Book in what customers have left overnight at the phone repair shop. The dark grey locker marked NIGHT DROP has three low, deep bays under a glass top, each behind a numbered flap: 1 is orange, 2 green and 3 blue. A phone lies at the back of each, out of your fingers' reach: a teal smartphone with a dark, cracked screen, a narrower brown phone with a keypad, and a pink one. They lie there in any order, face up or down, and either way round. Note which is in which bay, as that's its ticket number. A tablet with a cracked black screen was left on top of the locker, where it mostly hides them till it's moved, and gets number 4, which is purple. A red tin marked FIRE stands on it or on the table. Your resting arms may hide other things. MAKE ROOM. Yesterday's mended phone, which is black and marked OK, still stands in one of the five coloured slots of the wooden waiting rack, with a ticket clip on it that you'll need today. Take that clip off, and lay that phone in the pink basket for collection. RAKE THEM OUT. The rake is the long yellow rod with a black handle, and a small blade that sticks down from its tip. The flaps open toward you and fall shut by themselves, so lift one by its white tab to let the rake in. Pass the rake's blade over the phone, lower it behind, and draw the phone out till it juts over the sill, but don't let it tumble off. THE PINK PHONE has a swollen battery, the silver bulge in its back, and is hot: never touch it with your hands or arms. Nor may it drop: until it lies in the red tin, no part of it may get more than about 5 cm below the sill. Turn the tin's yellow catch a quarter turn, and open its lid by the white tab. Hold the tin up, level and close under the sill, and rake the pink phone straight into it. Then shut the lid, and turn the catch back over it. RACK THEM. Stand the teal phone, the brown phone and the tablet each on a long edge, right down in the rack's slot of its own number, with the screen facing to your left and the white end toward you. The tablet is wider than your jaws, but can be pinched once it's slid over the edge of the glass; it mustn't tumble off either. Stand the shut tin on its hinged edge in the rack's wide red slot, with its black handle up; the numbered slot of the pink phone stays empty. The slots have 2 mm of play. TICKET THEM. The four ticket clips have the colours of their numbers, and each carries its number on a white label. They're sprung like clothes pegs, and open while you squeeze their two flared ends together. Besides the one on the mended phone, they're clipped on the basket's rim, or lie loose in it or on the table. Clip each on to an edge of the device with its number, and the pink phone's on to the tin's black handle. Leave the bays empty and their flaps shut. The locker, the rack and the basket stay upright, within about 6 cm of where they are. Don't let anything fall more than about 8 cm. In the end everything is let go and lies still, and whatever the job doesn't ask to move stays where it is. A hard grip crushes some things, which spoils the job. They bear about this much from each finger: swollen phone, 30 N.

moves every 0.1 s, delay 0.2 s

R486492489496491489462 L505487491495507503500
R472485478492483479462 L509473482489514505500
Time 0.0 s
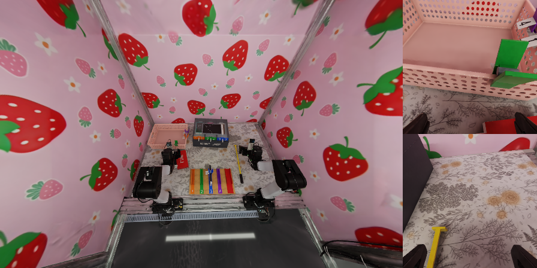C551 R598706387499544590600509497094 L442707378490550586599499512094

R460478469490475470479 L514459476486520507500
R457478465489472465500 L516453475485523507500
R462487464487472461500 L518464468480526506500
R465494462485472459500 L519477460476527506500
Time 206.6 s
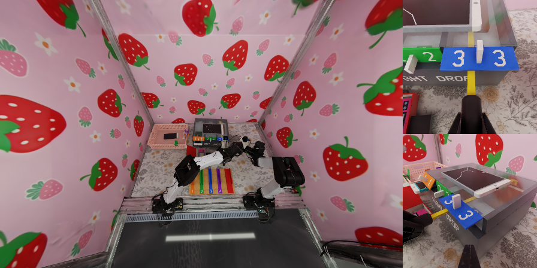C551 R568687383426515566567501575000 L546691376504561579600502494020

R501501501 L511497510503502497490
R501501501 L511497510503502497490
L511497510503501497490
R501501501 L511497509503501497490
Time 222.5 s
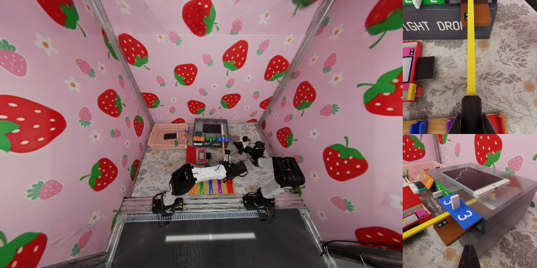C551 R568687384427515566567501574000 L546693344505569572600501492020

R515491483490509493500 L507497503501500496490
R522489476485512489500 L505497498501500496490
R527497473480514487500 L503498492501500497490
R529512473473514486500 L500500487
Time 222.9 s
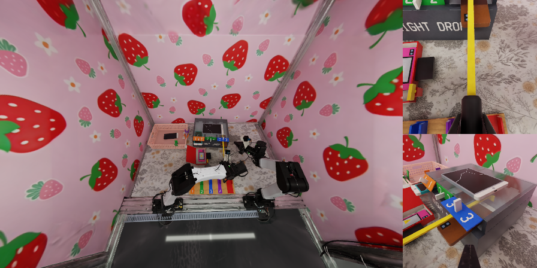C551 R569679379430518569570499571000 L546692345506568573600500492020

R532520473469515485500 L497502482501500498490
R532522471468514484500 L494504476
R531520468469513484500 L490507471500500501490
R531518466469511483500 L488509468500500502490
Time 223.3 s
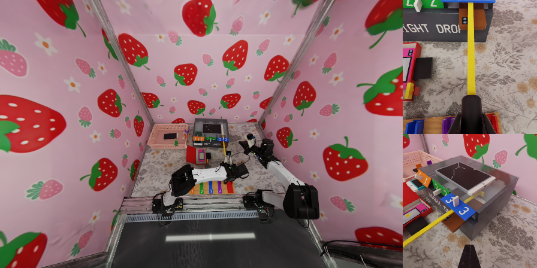C551 R576673373442537573578500563000 L547691341508566575600497493020

R531516464469509483500 L485512467500500504490
R531513462470508483500 L482514467500499505490
R530512461470506483500 L481515469499499506490
R522516468476504488500 L480514466499499507490
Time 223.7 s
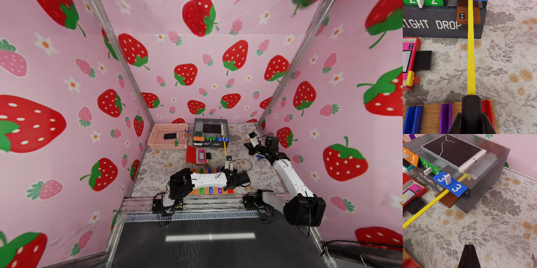C551 R584670367456559567583500555000 L548690332511562578599494491020

R515520476481503492500 L479513464499498508490
R509523482485502495500 L479512461498498509490
R507519488489502497500 L479511461498498509490
R506513493493501498500 L480510462498498509490
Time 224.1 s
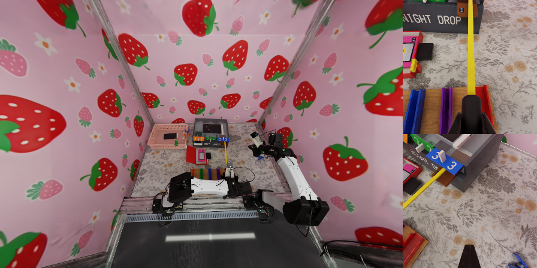C551 R588671360463572559585500553000 L547689321511560580599494491020

R506510496495501498500 L480511463499497510490
R505508497496501499500 L471504481502494511490
R503505498497501499500 L461502497501491513490
R501502499 L457508507500490516490
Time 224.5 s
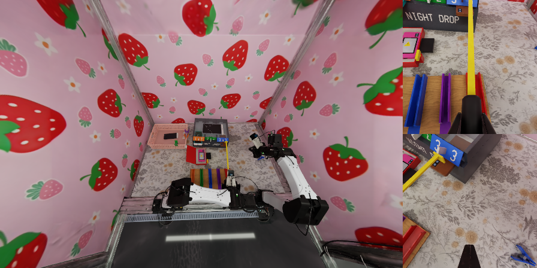C551 R589673359465576555585501553000 L548683310515555582599487490020

L451506513499489516490
L446502515497488514490
L444500516496488513490
L438505517495486513490
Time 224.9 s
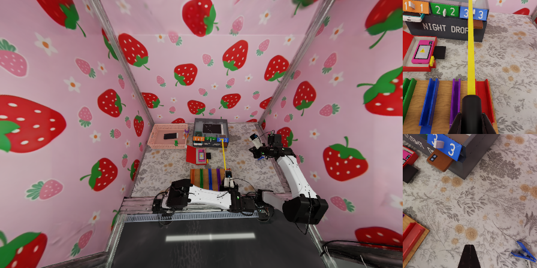C551 R590674358466577554585501552000 L541679313507550586599489498020

L435512517493486515490
L433519517491485516490
L444521511490488516490
L445520509489488515490
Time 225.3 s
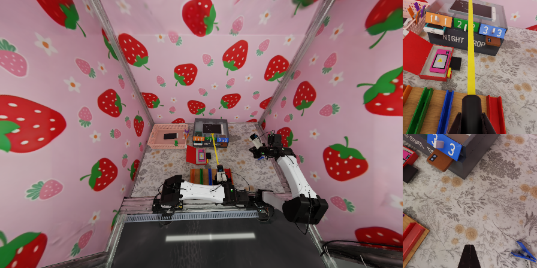C551 R590674358466577554585501552000 L528673320498549587599486510020

L444520508488488515490
L437520511487486515490
L445521506487488515490
L445522503486488514490
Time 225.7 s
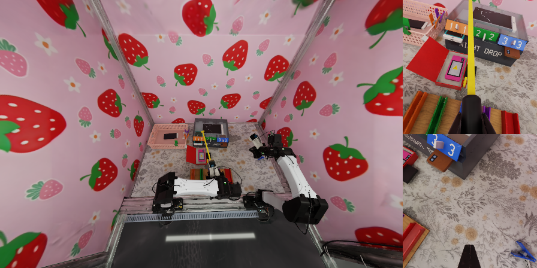C551 R590674359466577554585501552000 L517671327489549587597486521020

L443525502485487514490
L437525504484485514490
L445525501484487513490
L446527496483488512490
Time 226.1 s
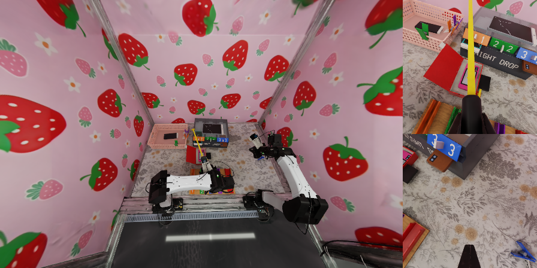C551 R590674359466577554585501552000 L506670332479549585594485532020

L444530493482487512490
L437532494481485512490
L447530492481487511490
L448533488481487510490
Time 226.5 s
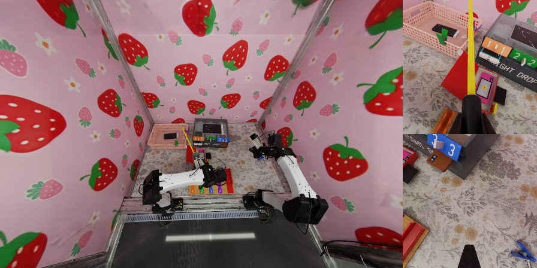C551 R590674359466577554585501552000 L494670336470550581589484543020

L447536485480486510490
L440539484479484509490
L450535484480486508490
L452534482481486506490
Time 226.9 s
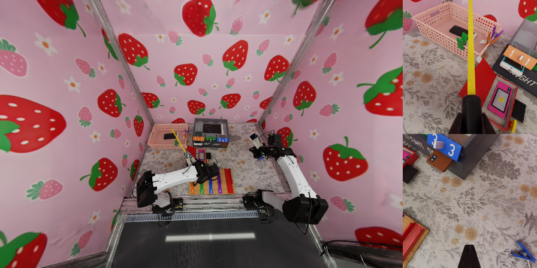C551 R590674359466577554585501552000 L481672338460552575583486554020

L451536481480486505490
L443539481479484505490
L454536480480487504490
L459539480479489504490
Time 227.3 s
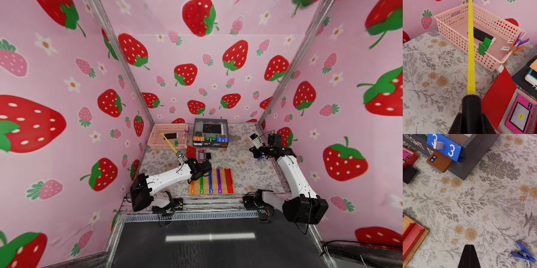C551 R590674359466577554585501552000 L468675339451554568574485566020

L460545480479489503490
L458548480478489503490
L468551480479492502490
L481554480479496501490
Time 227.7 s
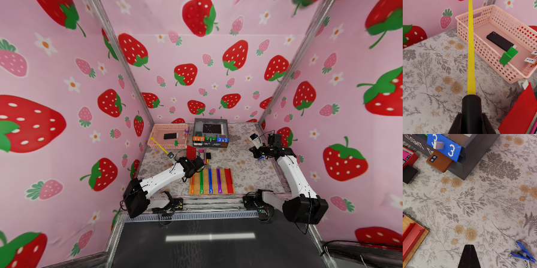C551 R590674359466577554585501552000 L456680339442556560564485575020

L490559481480499501490
L493562480480499501490
L495563481480500501490
L496564481480500501490
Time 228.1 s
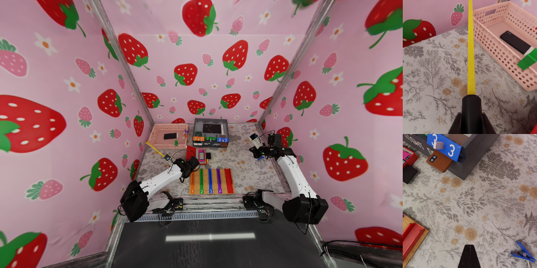C551 R590674359466577554585501552000 L452688339441556558562486577020

L495563480481499501490
L495562479482499501490
L494562479482499500490
L494562478482499500490
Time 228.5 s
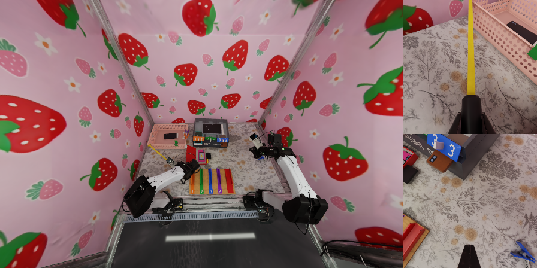C551 R590674359466577554585501552000 L453700340440557557562488577020

L493560478482499500490
L493558477482499500490
L492549476482499500490
L491541476482499500490
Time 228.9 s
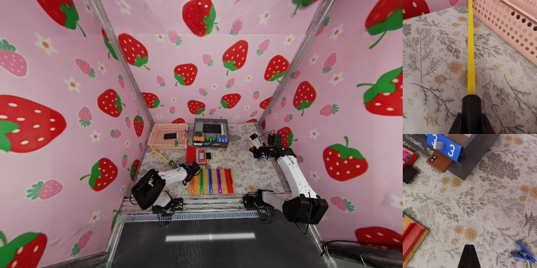C551 R590674359466577554585501552000 L453710340440557557562488578020

L490533475482499500490
L488530473481499501490
L486530470480499502522
L485530469479500503522
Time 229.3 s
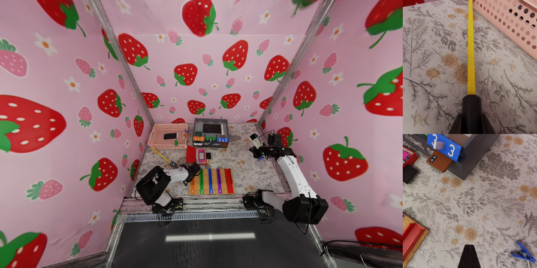C551 R590674359466577554585501552000 L455713342442557558562484577020

L485530469479500503518
L488526473480499502500
L493519480484499500500
L497515483487499498500
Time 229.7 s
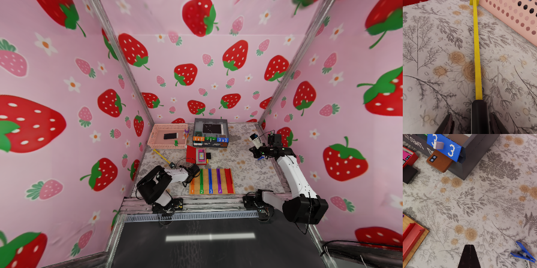C551 R590674359466577554585501552000 L452717338439558555562492578040

L499505482488499498500
L502497481489499498500
L504491481490499497500
L506492486493499496500
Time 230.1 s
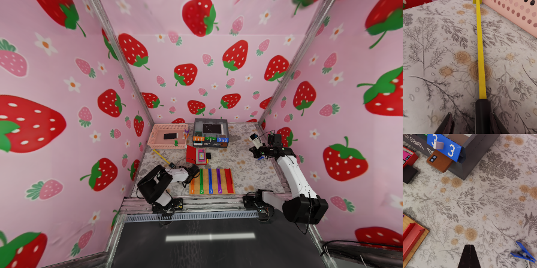C551 R590674359466577554585501552000 L451716337438559551562497579040

L508489492497499495500
L510488496500499495500
L512486498501499494500
L512486500502499494500
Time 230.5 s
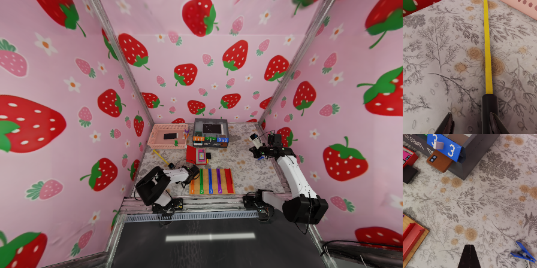C551 R590674359466577554585501552000 L450714332437562546562505579040

L511487500502499494500
L510487500503499494500
L511487499503499494500
L511489500503499494500
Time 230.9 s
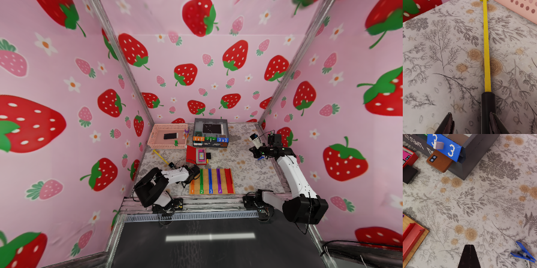C551 R590674359466577554585501552000 L451711332437563546562505578040

L510492501503499494500
L509495501503498494500
L509496502503499493500
L510496502503499493500
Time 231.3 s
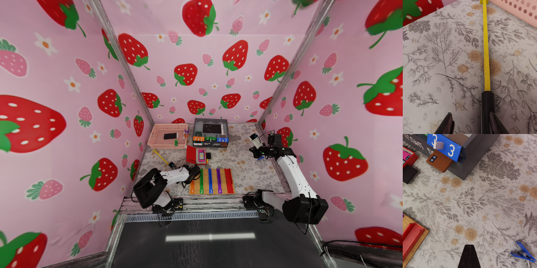C551 R590674359466577554585501552000 L451709331436562545562506579040

L510496503503499493500
L508497503503499494500
L505498501502499496500
L502500500
